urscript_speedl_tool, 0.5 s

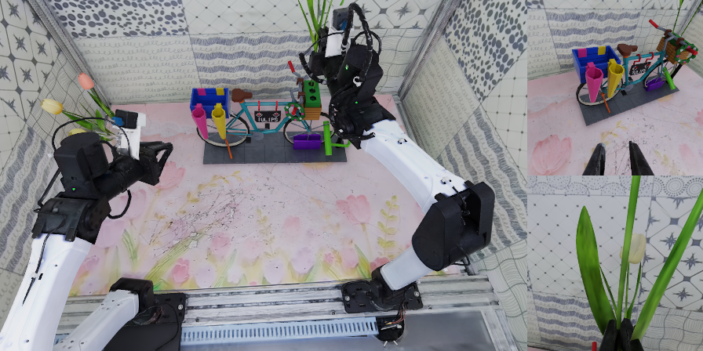R 131 414 618, -18 -14 97, 98 -4 18, 2. L -226 538 394, 43 39 82, 90 -16 -40, 18. Camera 858, -1 86 51, 100 1 0

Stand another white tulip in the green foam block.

speedl(in_tool([-0.001, -0.002, 0.001, 0.00, -0.02, 0.02]), a=5) # right
rq_move(255) # right
speedl(in_tool([0.000, 0.000, 0.000, 0.00, 0.00, 0.00]), a=5) # left
rq_move(200) # left
